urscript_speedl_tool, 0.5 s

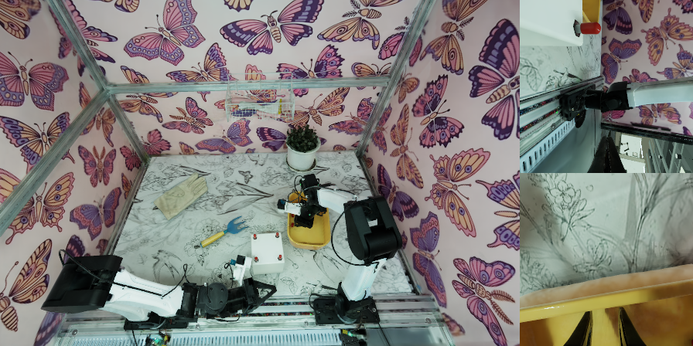R 140 839 453, -28 96 7, 29 1 96, 25. L 23 722 171, 94 23 27, 22 -97 5, 0. Camera 874, -1 76 65, 100 2 0

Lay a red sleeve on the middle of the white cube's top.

speedl(in_tool([0.010, -0.004, 0.004, 0.00, 0.00, 0.00]), a=5) # right
rq_move(184) # right
speedl(in_tool([0.000, 0.000, 0.000, 0.00, 0.00, 0.00]), a=5) # left
rq_move(255) # left
